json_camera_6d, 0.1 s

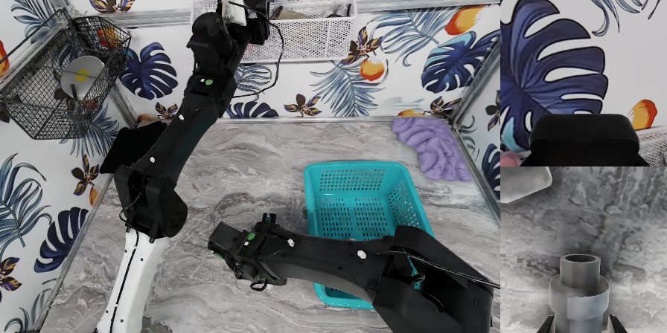R 41 245 659, 14 40 91, 98 7 -18, 37. L 8 -367 603, 36 -91 23, 91 28 -32, 58. Camera 692, -9 -62 -78
{"right": {"position": [0.041, 0.245, 0.659], "rotation": [0.140, -0.915, 0.379, 0.980, 0.074, -0.183], "gripper": 0.037}, "left": {"position": [0.008, -0.367, 0.603], "rotation": [-0.230, -0.320, -0.919, 0.905, 0.276, -0.323], "gripper": 0.058}}

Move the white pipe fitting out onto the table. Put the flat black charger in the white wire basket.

{"right": {"position": [0.041, 0.245, 0.659], "rotation": [0.140, -0.915, 0.379, 0.980, 0.074, -0.183], "gripper": 0.000}, "left": {"position": [0.008, -0.367, 0.603], "rotation": [-0.230, -0.319, -0.919, 0.906, 0.276, -0.322], "gripper": 0.016}}
